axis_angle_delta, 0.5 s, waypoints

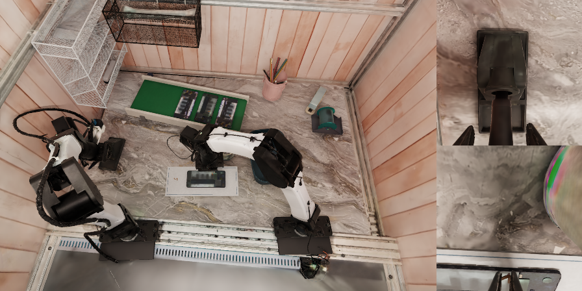R 226 18 27, -1 -2 -100, 5 -100 2, 9. L 277 428 74, 32 -5 -95, -14 -99 1, 48. Camera -151 0 942, 46 -2 -89, -3 -100 0

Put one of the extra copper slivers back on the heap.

right position: 0.2 0.5 0.9; rotation: 0.92 -0.39 0.00 2.1; gripper: 0.6
left position: 0.0 0.0 0.0; rotation: 0.46 -0.89 0.02 0.1
